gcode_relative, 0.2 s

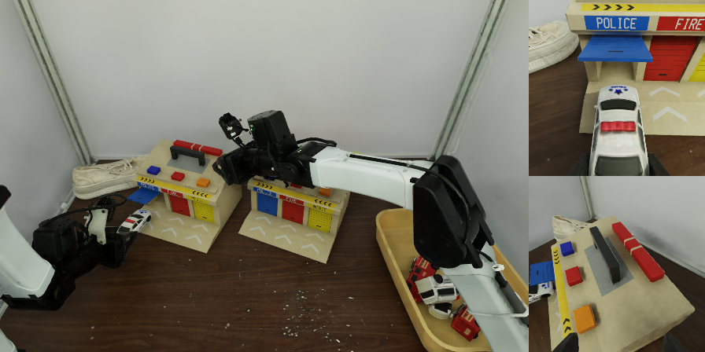R 466 92 196, 62 65 -44, 71 -70 -4, 59. L 372 338 55, 87 -32 -37, -35 -94 1, 39. Camera -177 16 669, 78 -1 -63, -1 -100 0

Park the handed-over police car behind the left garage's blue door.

T1 G91 G1 X3.1 Y1.5 Z0.9 A-0.2 B-1.1 C0.9 S59.6
T2 G91 G1 X4.5 Y0.8 Z-1.2 A0.0 B0.0 C0.0 S0.0
